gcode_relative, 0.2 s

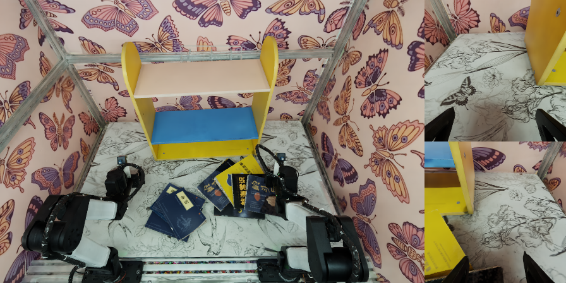R 359 -318 100, 89 -10 -44, -7 -99 7, 60. L 379 314 83, 92 14 -38, 12 -99 -9, 94. Camera -130 -55 882, 64 0 -77, -1 -100 -1

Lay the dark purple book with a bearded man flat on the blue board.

T1 G91 G1 X-17.8 Y5.9 Z10.4 A-6.7 B2.6 C1.6 S59.4
